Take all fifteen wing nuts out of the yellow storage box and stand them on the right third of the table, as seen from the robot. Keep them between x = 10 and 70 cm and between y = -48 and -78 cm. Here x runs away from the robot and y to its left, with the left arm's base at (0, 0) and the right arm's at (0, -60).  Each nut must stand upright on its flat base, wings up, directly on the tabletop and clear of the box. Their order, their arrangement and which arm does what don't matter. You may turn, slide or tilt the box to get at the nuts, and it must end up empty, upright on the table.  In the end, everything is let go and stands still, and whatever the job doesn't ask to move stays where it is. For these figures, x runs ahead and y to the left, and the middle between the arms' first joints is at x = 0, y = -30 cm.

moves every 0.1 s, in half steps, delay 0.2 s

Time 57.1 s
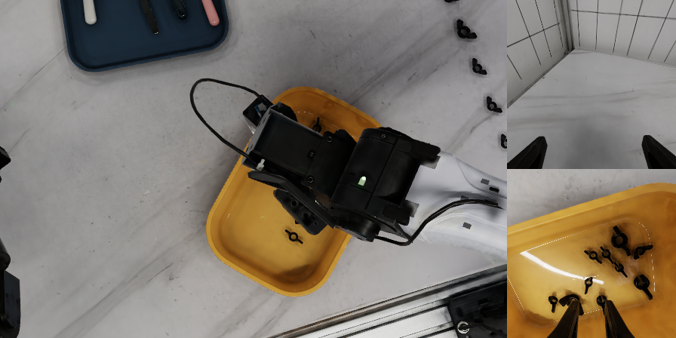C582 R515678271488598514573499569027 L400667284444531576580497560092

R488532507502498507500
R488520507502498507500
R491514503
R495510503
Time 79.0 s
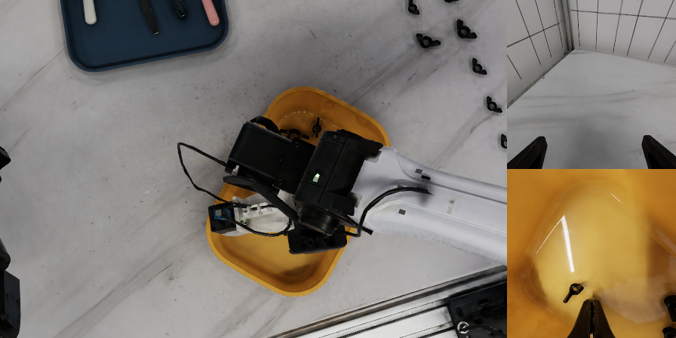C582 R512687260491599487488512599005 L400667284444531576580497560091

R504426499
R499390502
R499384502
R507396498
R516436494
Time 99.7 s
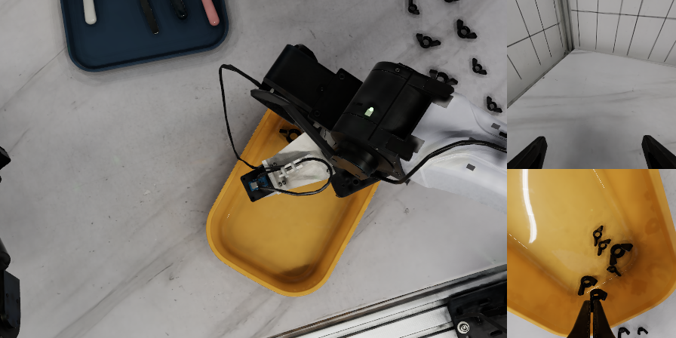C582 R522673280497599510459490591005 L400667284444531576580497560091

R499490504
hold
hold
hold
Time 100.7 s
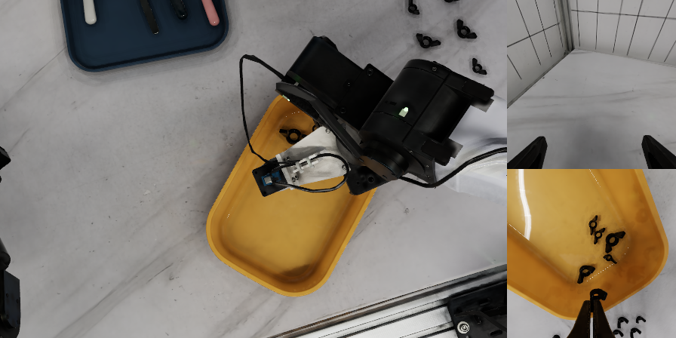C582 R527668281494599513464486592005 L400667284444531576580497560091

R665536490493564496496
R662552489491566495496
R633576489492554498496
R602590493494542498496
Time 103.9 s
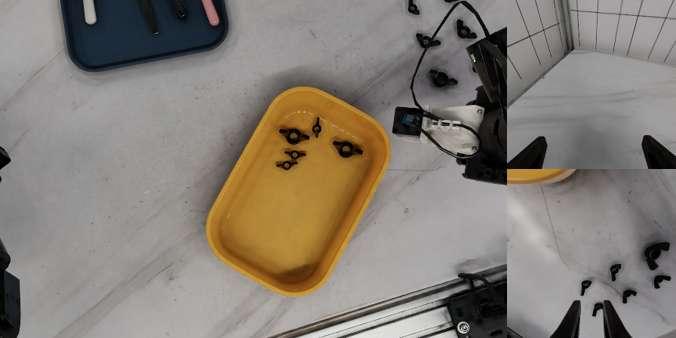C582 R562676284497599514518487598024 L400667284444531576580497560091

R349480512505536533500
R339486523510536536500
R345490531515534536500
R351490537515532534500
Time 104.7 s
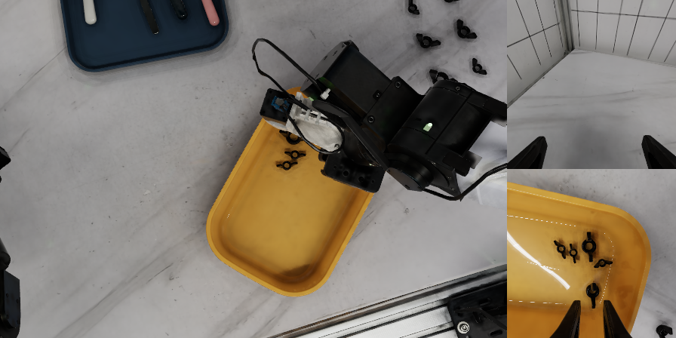C582 R522675284479596518536491593024 L400667284444531576580497560091

R473478521512510510500
R478478518510506509500
R478480517508506507500
R479480515508504507500
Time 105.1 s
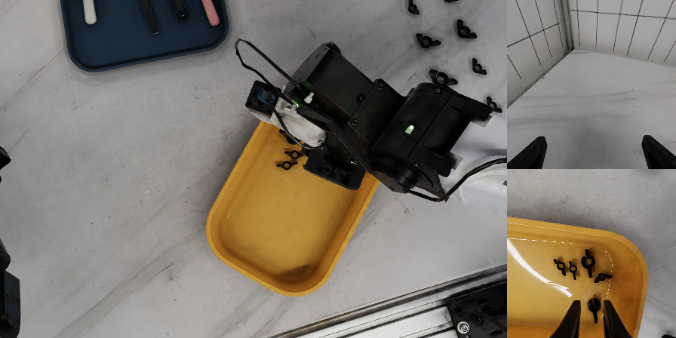C582 R518675285477595520540490591024 L400667284444531576580497560091

R481482513507504506500
R489492509505502504500
R496498505
hold
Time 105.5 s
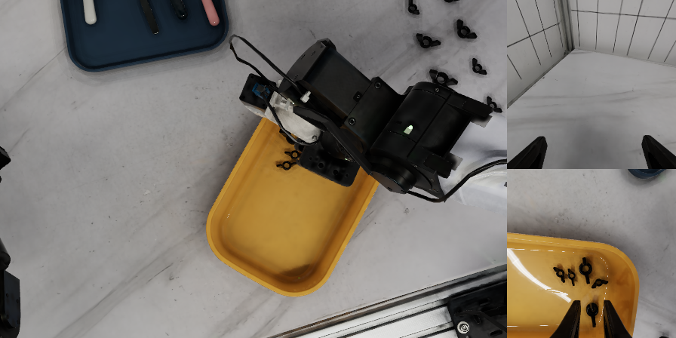C582 R515672287474594524542488590024 L400667284444531576580497560091

hold
hold
hold
R498522499
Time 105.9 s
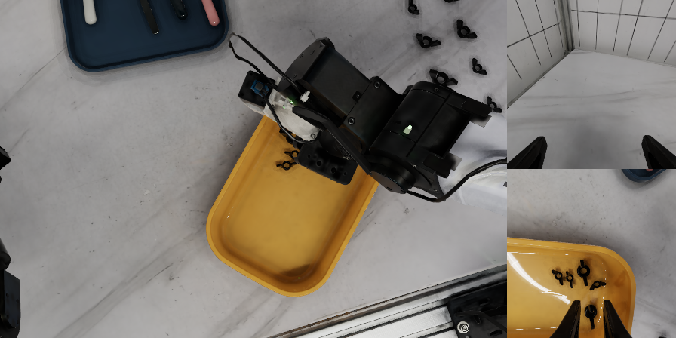C582 R515672287474593525543488590024 L400667284444531576580497560091

R494542498500502500500
R496568499
R501586496
R502572499
R499550502
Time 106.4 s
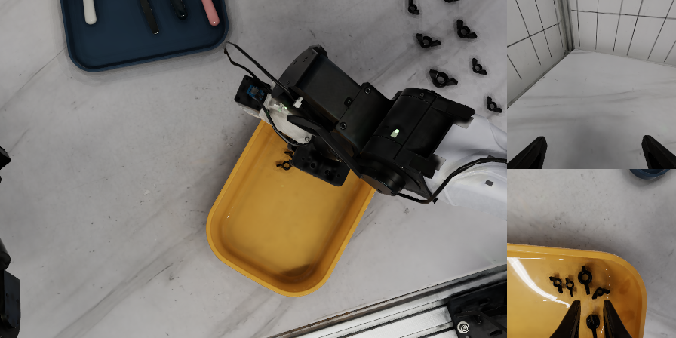C582 R514678287475593525543488590024 L400667284444531576580497560091

R497526503
R498518501
R502514499
R507516496
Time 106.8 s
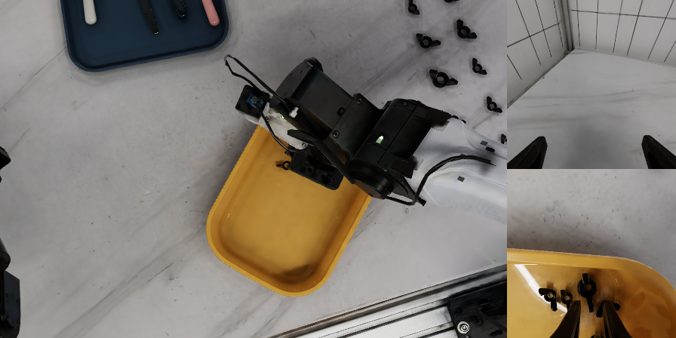C582 R514685288474593525543488589024 L400667284444531576580497560091

R510514495
R512514493
R513514491
R513514491
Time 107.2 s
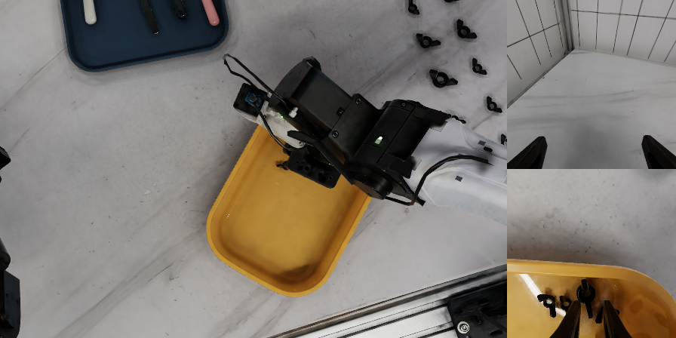C582 R513686288473593526543487589024 L400667284444531576580497560091

R511512493
R505506497
R502504499
hold
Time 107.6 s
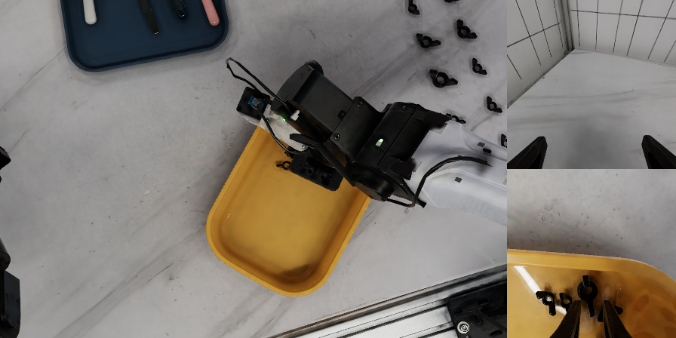C582 R514687287474593525543488589024 L400667284444531576580497560091

hold
R502500501498500499476
R502498501500500500476
R500496500500500500491
hold
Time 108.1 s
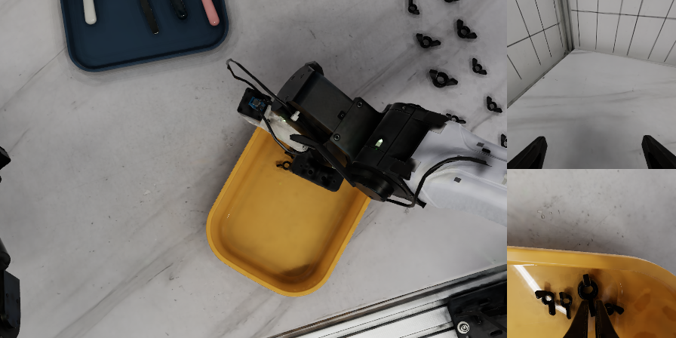C582 R514687287474593525543488589007 L400667284444531576580497560091

R502480501
R502462501
R502426499
R500388500
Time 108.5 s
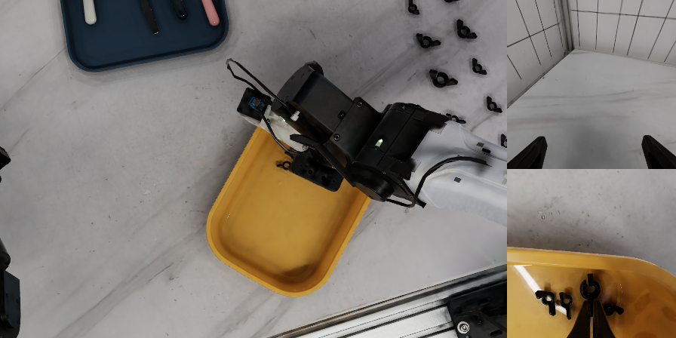C582 R515687287475594525543488589005 L400667284444531576580497560091

R498378501
R502390499
R511436493
R515468490
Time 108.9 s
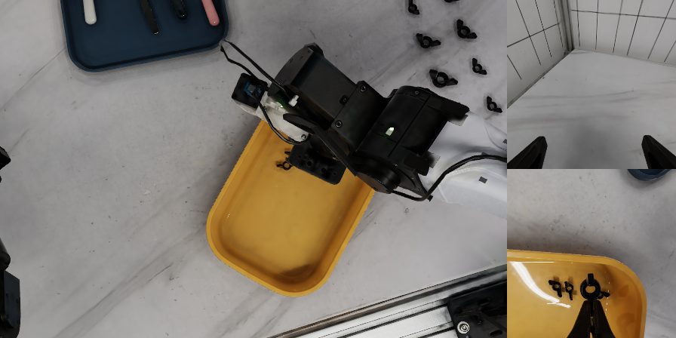C582 R513675288474593526544488589005 L400667284444531576580497560091

R511478493
R505476497
R500474500
R498474501
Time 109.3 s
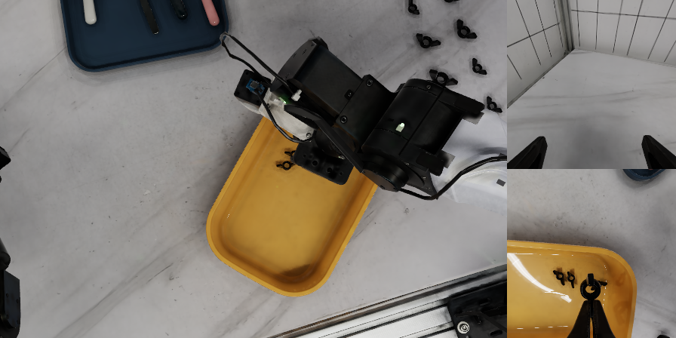C582 R515672287476594524543488589005 L400667284444531576580497560091

R497474503
R497478503
R498486501
hold
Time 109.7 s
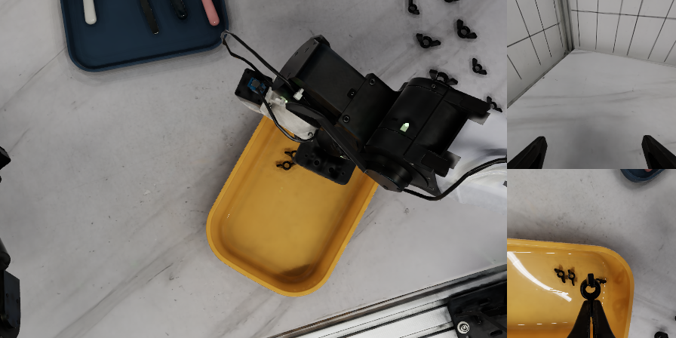C582 R515670287475594525543488589005 L400667284444531576580497560091

hold
hold
R508500515500506500496
R519498528498512499496
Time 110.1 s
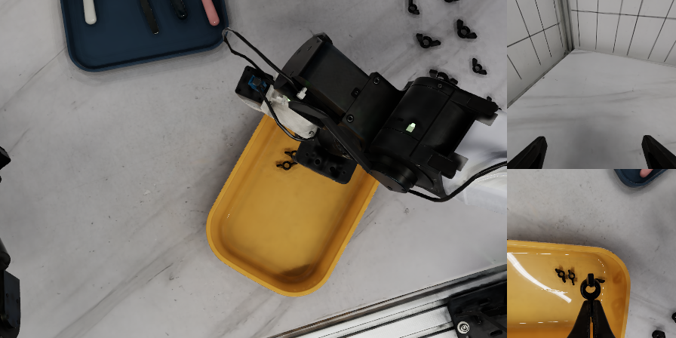C582 R515668287475593525544488589005 L400667284444531576580497560091

R541494560498530501496
R559494588498548501496
R576504610496572501496
R584518619494590500496
R589544622492600500496
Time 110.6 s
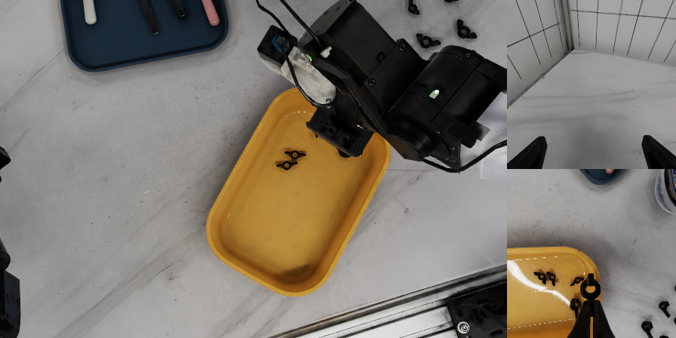C582 R521666297477593530558488581005 L400667284444531576580497560091

R593562621491606502496
R580582603493592502496
R562594587498578501496
R534588560501550502496
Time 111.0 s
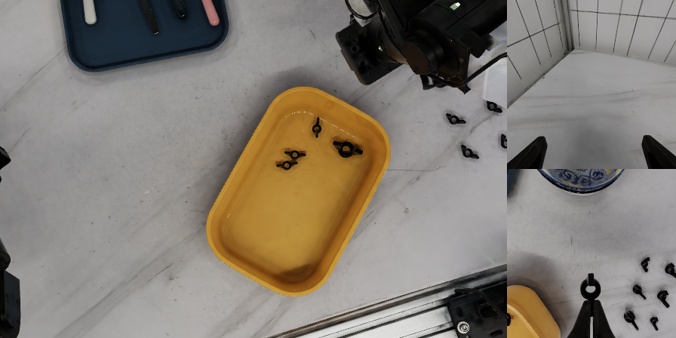C582 R535670316493594534589491545005 L400667284444531576580497560091

R519578543503530503496
R509558528506516502496
R506554514504508501496
R510548509501506498496
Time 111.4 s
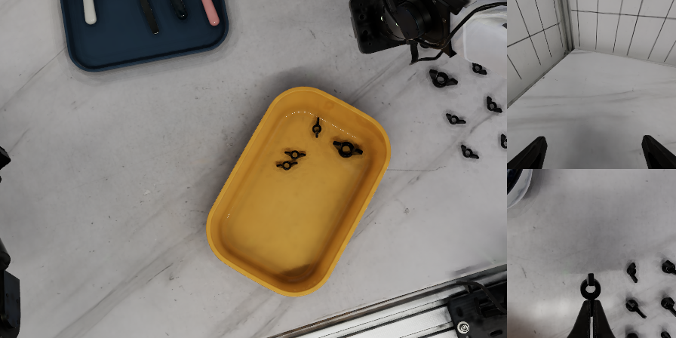C582 R540681325500594534597492522005 L400667284444531576580497560091

R511544505499506498496
R512538503499506498496
R513534500497506497496
R513534498497504495496
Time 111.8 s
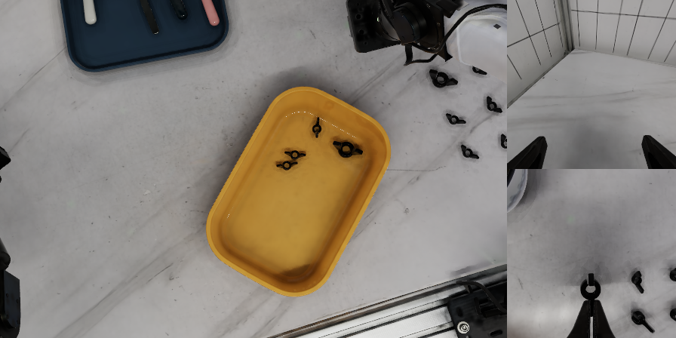C582 R540683326499593536597493521005 L400667284444531576580497560091

R513534498495504494496
R513534498495504494496
R514530496495504496496
R511518497
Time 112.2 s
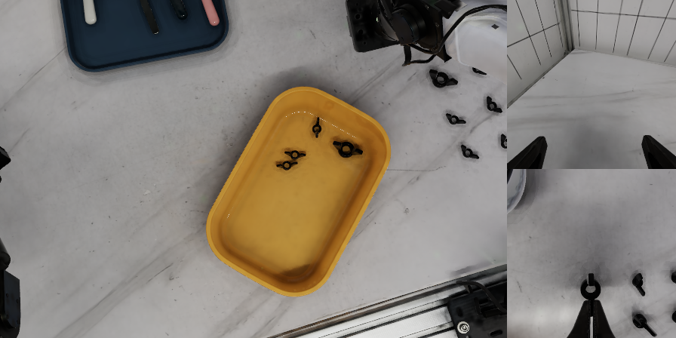C582 R540685327500593536598492520005 L400667284444531576580497560091

R504504501
R499498504
hold
hold
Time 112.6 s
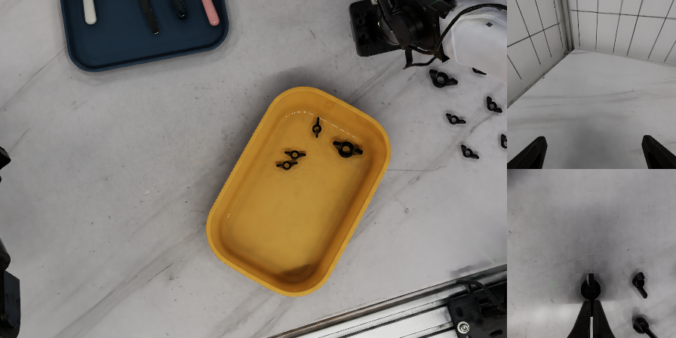C582 R542688326502594534598491519005 L400667284444531576580497560091

hold
R498498499500500500520
R498496499500500500520
R497480497500500500515
R497462497
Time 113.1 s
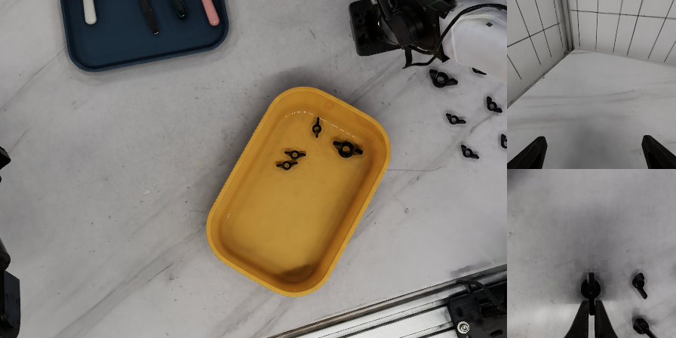C582 R542688326502594534598491519015 L400667284444531576580497560091

R488430478504506501500
R478402462507514504500
R454394422517534507500
R436396393524552511500
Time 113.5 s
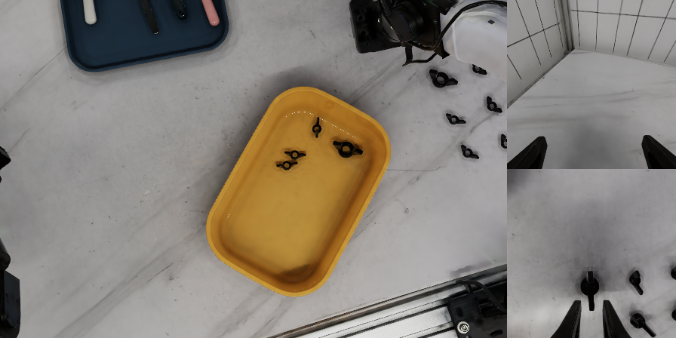C582 R541685325503594534598491517023 L400667284444531576580497560091

R430428371530570511500
R441462362531584509500
R463492372528586504500
R477504389527582502500
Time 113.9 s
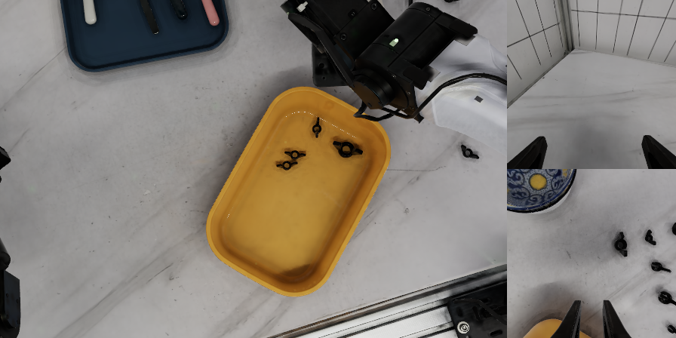C582 R526671309504589545600496498023 L400667284444531576580497560091

R491508424523568499500
R501504448520552497500
R516494473514534496500
R522488490510522495500
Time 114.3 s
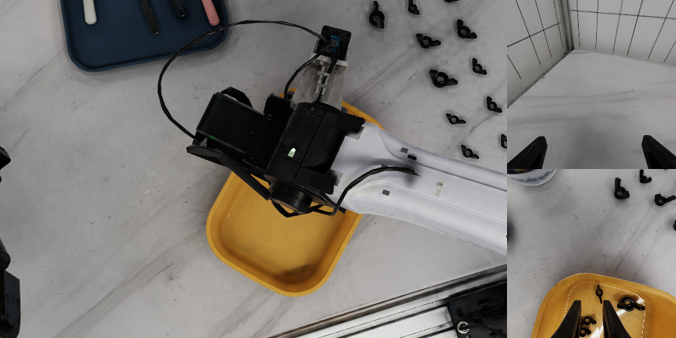C582 R516674292517585550595500467023 L400667284444531576580497560091

R523486499506512493500
R519488499504506493500
R517490499502502492500
R515490498502500492500
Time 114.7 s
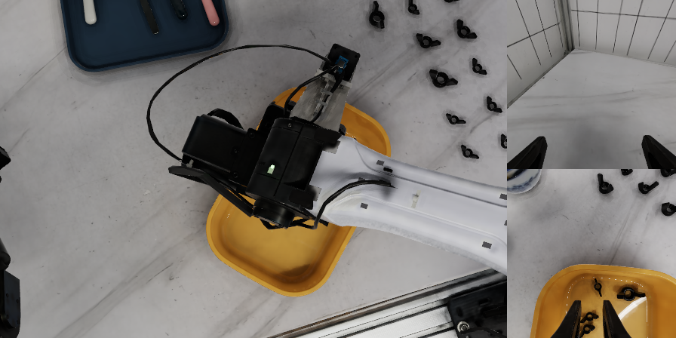C582 R517674290522583551590503456023 L400667284444531576580497560091

R513492498502500492500
R509492498
R502494499
R499496498
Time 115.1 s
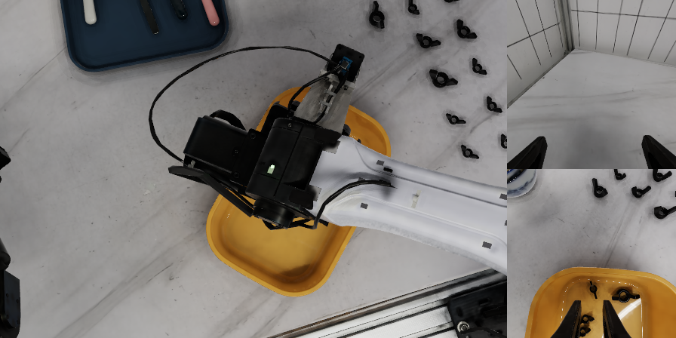C582 R519673290525582552589500455023 L400667284444531576580497560091

hold
hold
hold
hold
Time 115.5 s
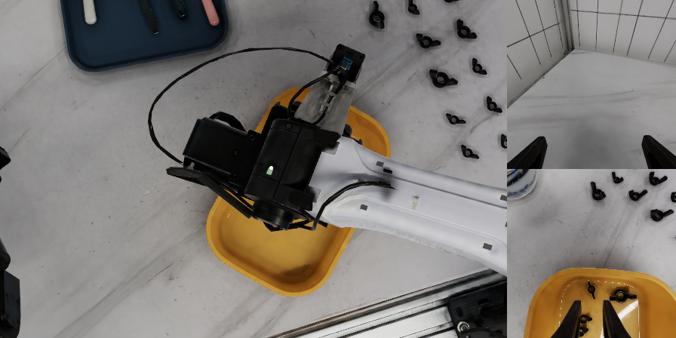C582 R519672289526581552590500456023 L400667284444531576580497560091

hold
R498516499
R499532498
R499558498
R499582496
R499584498
R494572500
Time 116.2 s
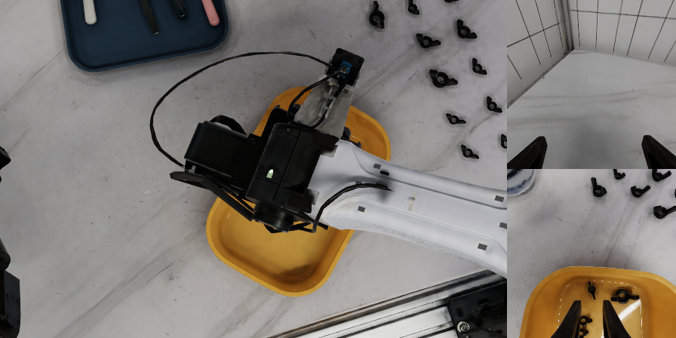C582 R519676289526581552590500456023 L400667284444531576580497560091

R491550502
R491538502
R496530501
R498528499
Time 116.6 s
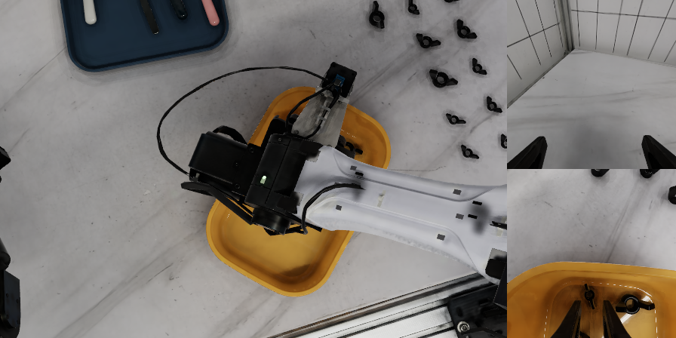C582 R519685289526581552590499456023 L400667284444531576580497560091

R502522499
R505520497
R505518497
R505516497
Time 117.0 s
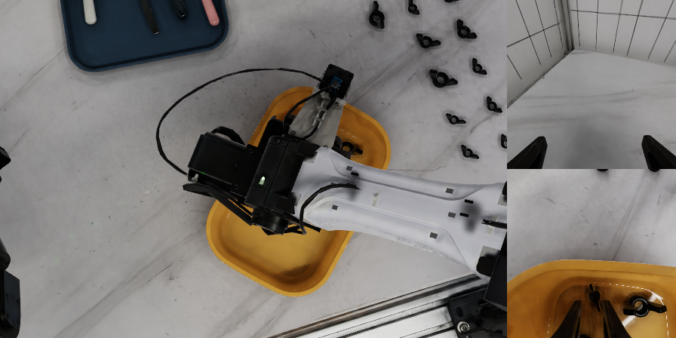C582 R518687289525581552590501456023 L400667284444531576580497560091

R505516497
R505514497
R503510497
R501504498
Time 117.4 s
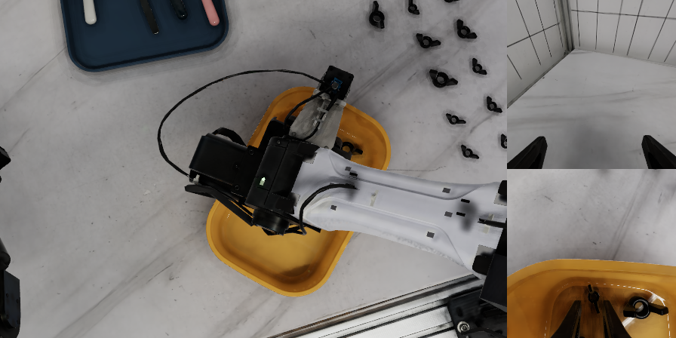C582 R518688289525581552590501456023 L400667284444531576580497560091

hold
hold
R500500500500498500477
R500498500500498500477
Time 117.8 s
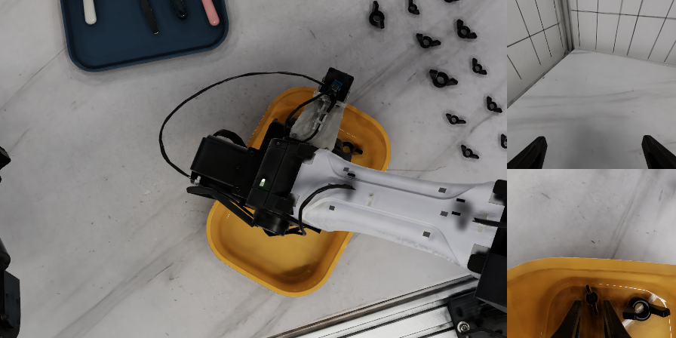C582 R519689289525581552590500456023 L400667284444531576580497560091

R500498500500498500491
R500496500
R500478500
R501462498
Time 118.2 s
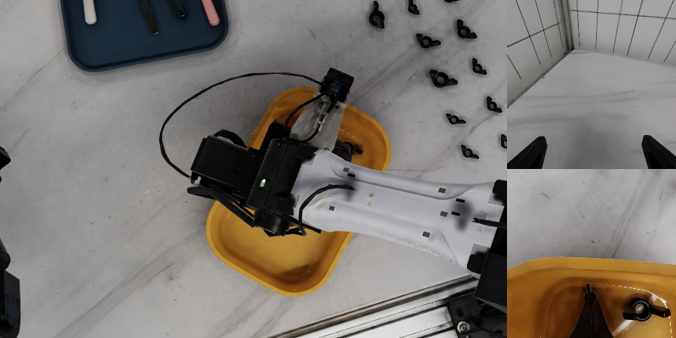C582 R519689289525581552590500456003 L400667284444531576580497560091

R502424499
R500388500
R496378501
R502390501
R512432495
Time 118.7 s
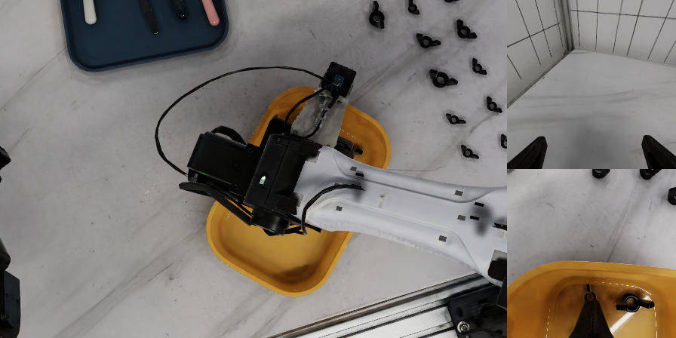C582 R518681289525581553590501456003 L400667284444531576580497560091

R514462494495500494498
R512476495
R504476499
R500478500
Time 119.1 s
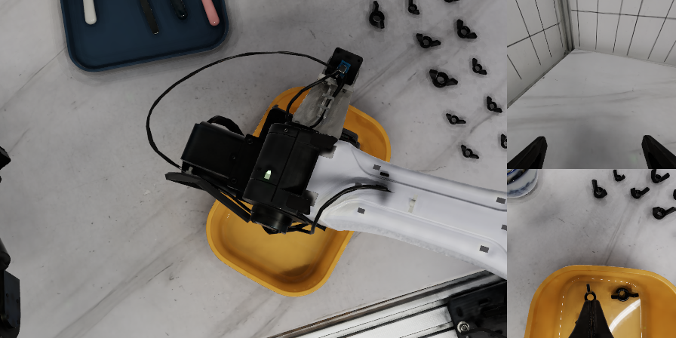C582 R518673289526581552590500456003 L400667284444531576580497560091

R498478501
R498482501
R500486500
R500490500
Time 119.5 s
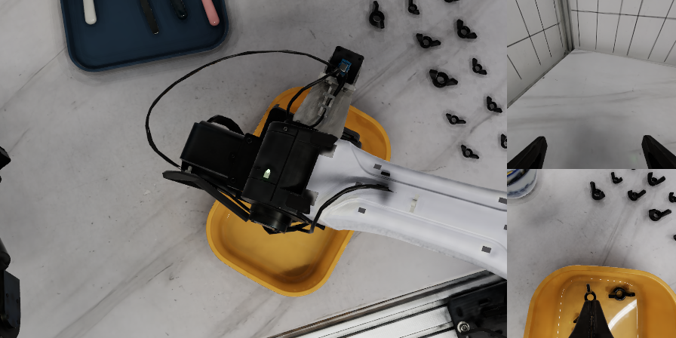C582 R519672289526581552590499456003 L400667284444531576580497560091

R500496500
hold
hold
hold
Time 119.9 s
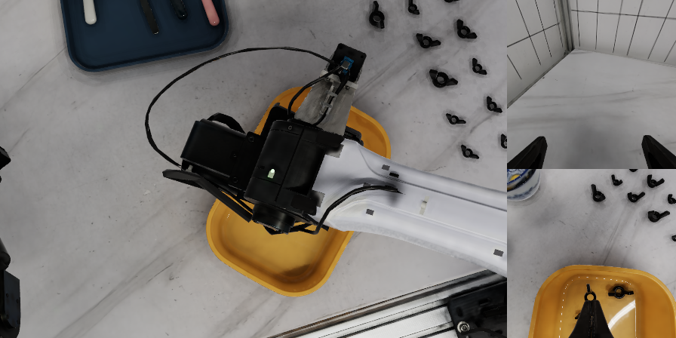C582 R519670289525582552590500456003 L400667284444531576580497560091

R513498512502492501498
R528494527502486499498
R558494557502462499498
R578496581504440499498
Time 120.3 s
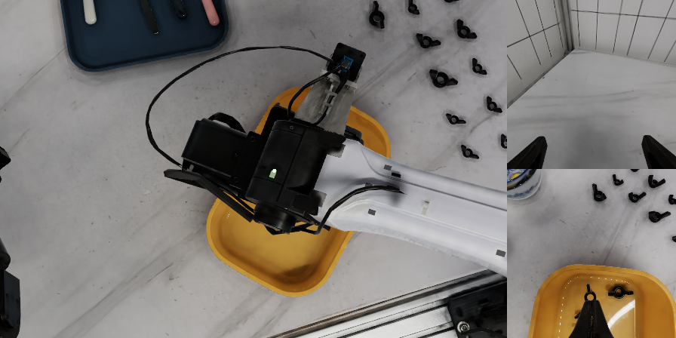C582 R519670289524582552591500458003 L400667284444531576580497560091

R587514601504412499498
R573522613506390502498
R543552609510384503498
R520576602512382503498
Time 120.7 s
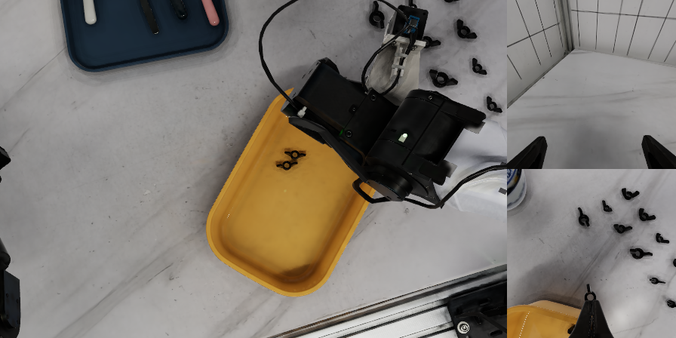C582 R539670299514583553598498478003 L400667284444531576580497560091

R492580575513404504498
R465566556517428507498
R449544539518450509498
R458532529516470511498
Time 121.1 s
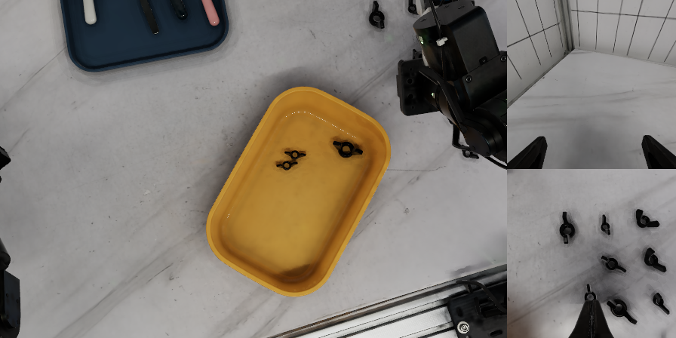C582 R551683310492586551598498519003 L400667284444531576580497560091

R472518523514484510498
R482512520512492508498
R487512515508496507498
R490512512505498506498
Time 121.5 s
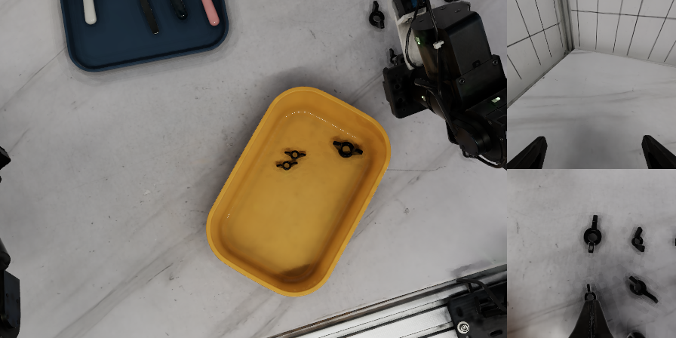C582 R547688313482583552594499534003 L400667284444531576580497560091

R491512508503498505498
R492512506
R494512507
R494512507
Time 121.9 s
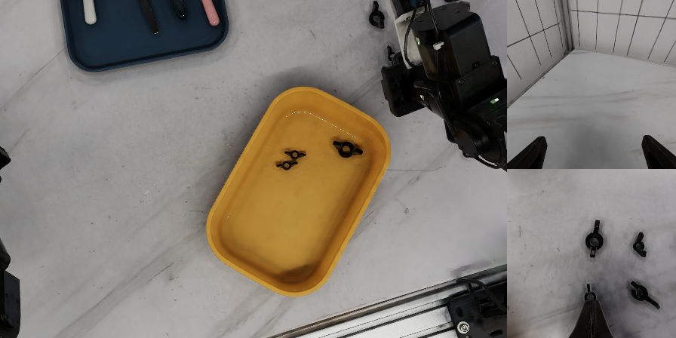C582 R546688314481582553594499535003 L400667284444531576580497560091

R494510507
R494504505
R494498505
R497498503
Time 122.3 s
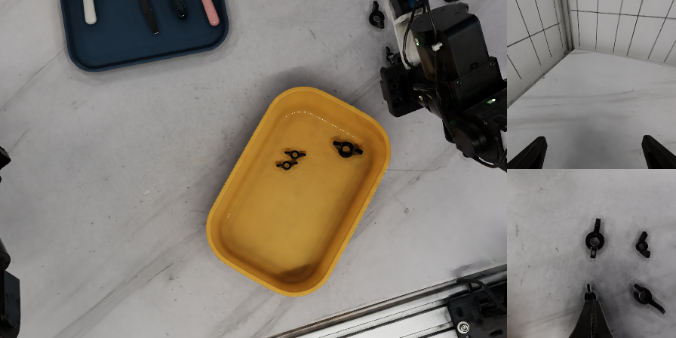C582 R546689314480582553594499535003 L400667284444531576580497560091

hold
hold
hold
hold
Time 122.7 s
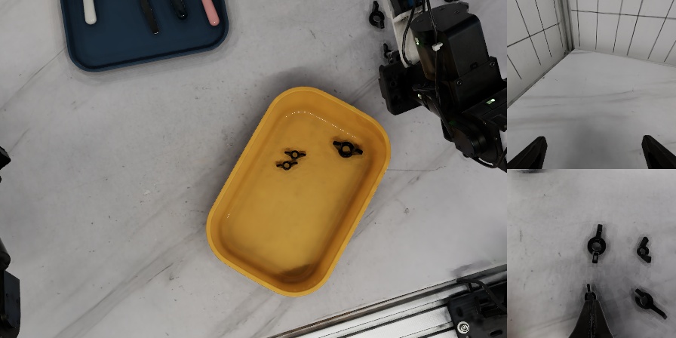C582 R545689315479581555593500535003 L400667284444531576580497560091

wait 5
R501500498500500500517
R501500498500500500517
R501482496500500500513
R499464498
R491430487497492495500
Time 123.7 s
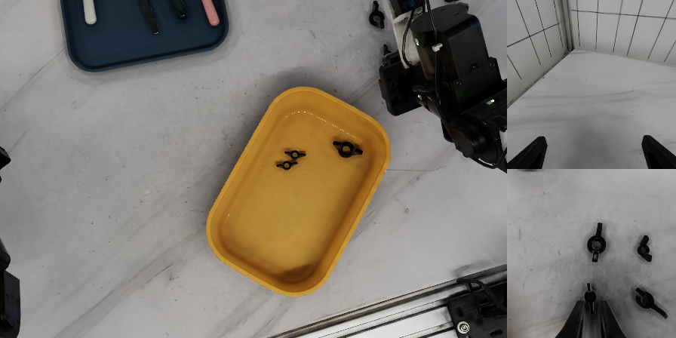C582 R545689314479581554593500535018 L400667284444531576580497560091

R482394482497484491500
R461380457493464473500
R446392422486446456500
R444440387481436438500
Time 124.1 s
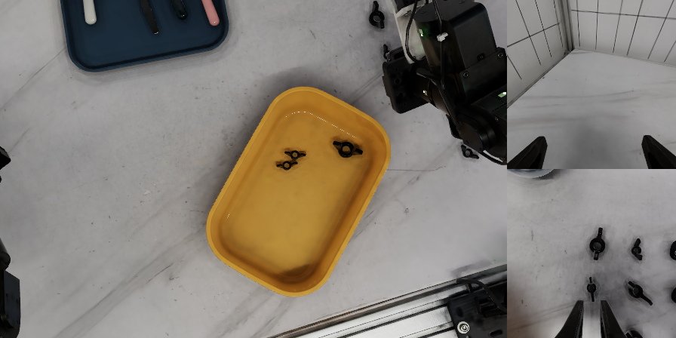C582 R544680314479583553592498539018 L400667284444531576580497560091

R456476372482436426500
R471506379489446426500
R475518393495454432500
R489520424501470448500
